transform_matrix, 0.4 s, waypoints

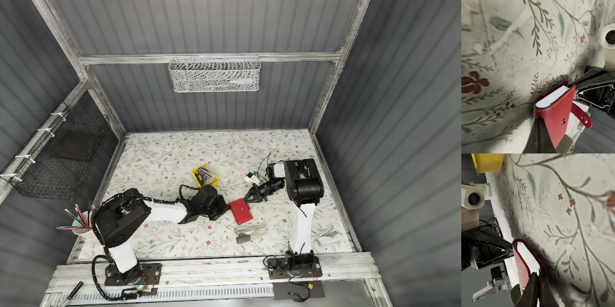R 280 -142 15, -22 83 -51, 12 -49 -86, 0. L 247 -60 22, 29 -68 -68, 27 -62 74, 0. Camera -137 -67 886, 63 -1 -78, -4 -100 -1
right matrix: 0.967 0.122 -0.222 0.280 0.254 -0.491 0.834 -0.142 -0.007 -0.863 -0.506 0.015; gripper: 0.000
left matrix: 0.917 0.273 0.291 0.247 0.399 -0.619 -0.677 -0.060 -0.004 0.737 -0.676 0.022; gripper: 0.000

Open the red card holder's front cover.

right matrix: 0.967 0.117 -0.226 0.270 0.254 -0.489 0.834 -0.126 -0.012 -0.864 -0.503 0.060
left matrix: 0.916 0.276 0.291 0.239 0.401 -0.622 -0.673 -0.048 -0.005 0.733 -0.680 0.024
